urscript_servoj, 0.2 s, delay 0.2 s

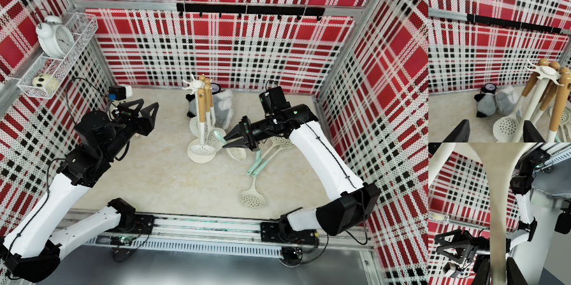R joints 26 77 81 -66 -62 103, 186 -53 320, -17 90 -41, -91 -31 -29, 14. L joints -29 40 55 -19 -8 -9, 256 187 397, 93 -36 -6, -35 -92 14, 54. Camera -196 -35 885, 56 3 -83, 6 -100 1
servoj([0.4533, 1.3402, 1.4167, -1.1521, -1.0750, 1.7899]) # right
rq_move(216) # right
servoj([-0.5143, 0.7000, 0.9643, -0.3230, -0.1360, -0.1526]) # left
rq_move(108) # left

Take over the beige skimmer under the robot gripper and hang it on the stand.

servoj([0.4515, 1.3282, 1.4143, -1.1422, -1.0977, 1.7904]) # right
rq_move(255) # right
servoj([-0.6972, 0.6462, 0.6866, 0.1136, 0.0133, 0.0147]) # left
rq_move(106) # left
